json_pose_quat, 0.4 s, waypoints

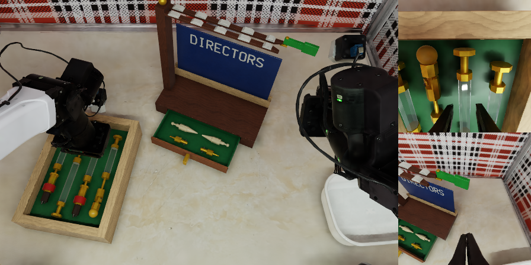R 310 -227 301, 86 -8 -51, -6 -100 7, 0. L 315 209 72, 7 -2 -100, -20 -98 0, 25. Camera -6 0 755, 47 -4 -88, -2 -100 3
{"right": {"position": [0.310, -0.227, 0.301], "rotation": [0.045, 0.869, -0.007, 0.493], "gripper": 0.000}, "left": {"position": [0.315, 0.209, 0.072], "rotation": [0.005, 0.994, -0.099, 0.035], "gripper": 0.025}}

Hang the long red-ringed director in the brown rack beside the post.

{"right": {"rotation": [0.044, 0.868, -0.007, 0.494]}, "left": {"position": [0.317, 0.209, 0.058], "rotation": [0.004, 0.995, -0.098, 0.034], "gripper": 0.026}}
